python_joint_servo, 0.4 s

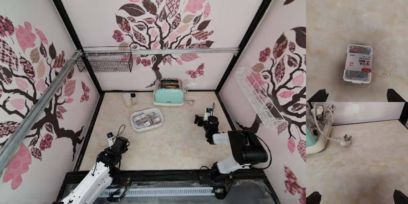R joints 1 90 22 44 6 6, 390 -313 91, 92 -8 -39, -11 -99 -5, 93. L joints -25 35 18 -46 -29 -44, 179 312 70, 59 27 -76, 43 -90 1, 75. Camera -128 62 886, 65 0 -76, -2 -100 -1
right.servo_j([0.016, 1.568, 0.389, 0.776, 0.098, 0.098])
right.gripper.move(0.093)
left.servo_j([-0.435, 0.606, 0.318, -0.794, -0.512, -0.774])
left.gripper.move(0.075)

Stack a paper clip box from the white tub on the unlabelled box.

left.servo_j([-0.513, 1.163, 0.694, -0.774, -0.411, -0.871])
left.gripper.move(0.093)
